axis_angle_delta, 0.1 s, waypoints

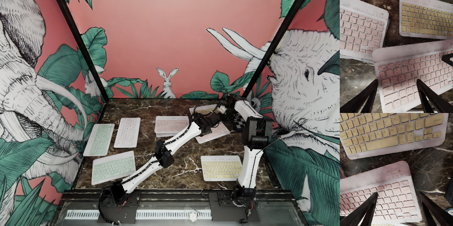R 447 -300 66, 10 18 -98, 7 -98 -17, 81. L 368 -141 85, 44 -8 -89, 22 -96 19, 79. Camera -132 60 869, 64 -1 -77, 0 -100 1

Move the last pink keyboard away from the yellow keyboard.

right position: -1.1 3.5 0.6; rotation: 0.88 0.47 0.12 5.6; gripper: 8.0
left position: 1.9 1.4 2.1; rotation: -0.80 -0.32 -0.51 7.1; gripper: 7.8
